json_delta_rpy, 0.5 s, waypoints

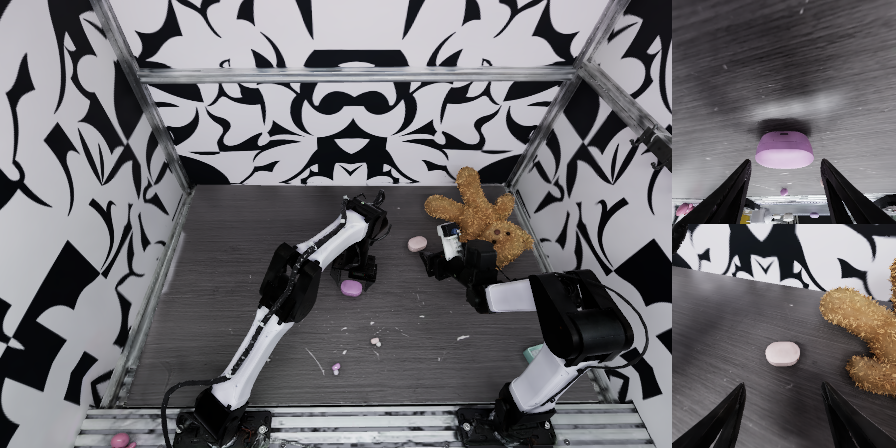R 423 -219 74, 82 32 -48, 36 -93 -1, 76. L 339 15 40, -22 5 -97, -20 -98 -1, 73. Camera -115 73 879, 62 -1 -78, -1 -100 1

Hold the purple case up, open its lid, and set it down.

{"right": {"position": {"x": 0.0, "y": -0.2, "z": -0.4}, "rotation": {"roll": 0.2, "pitch": 0.1, "yaw": -0.1}}, "left": {"position": {"x": 1.7, "y": -0.4, "z": -4.2}, "rotation": {"roll": -0.6, "pitch": -0.1, "yaw": 0.7}, "grip": 0.79}}
